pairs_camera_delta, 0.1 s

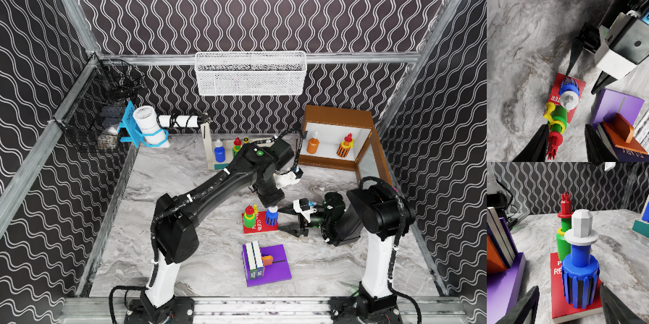R 134 201 896, -99 2 14, 8 -76 65, 63. L 87 118 809, 23 52 82, 43 70 -57, 40. Camera 888, -1 -62 -78

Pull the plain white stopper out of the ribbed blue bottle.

R: position x=-13 y=-8 z=+5 rotation rx=+2.0 ry=+1.0 rz=+1.8 grip=+1 | L: position x=+0 y=+0 z=+0 grip=-1
